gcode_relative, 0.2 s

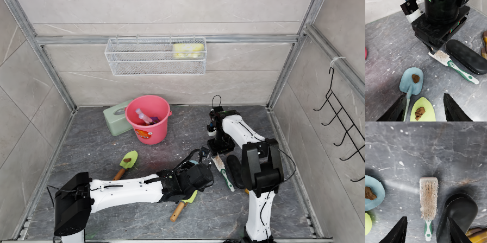R 371 -224 77, -1 0 -100, 32 -95 0, 47. L 257 -127 153, 71 -33 -63, -47 -88 -8, 48. Camera -129 -64 888, 65 0 -76, -1 -100 -1

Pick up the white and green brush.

T1 G91 G1 X0.0 Y0.0 Z0.0 A0.0 B0.0 C0.0 S48.4
T2 G91 G1 X-3.1 Y-4.1 Z-2.9 A-1.3 B0.1 C0.6 S48.1
